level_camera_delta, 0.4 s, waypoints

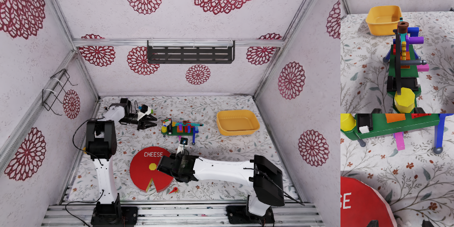R 48 765 358, 2 70 71, 99 10 -13, 41. L -83 742 552, 96 28 2, 1 4 -100, 29. Camera 885, 0 77 64, 100 0 0

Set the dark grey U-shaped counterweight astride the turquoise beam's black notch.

R527570433497525489499 L501505500496501498501
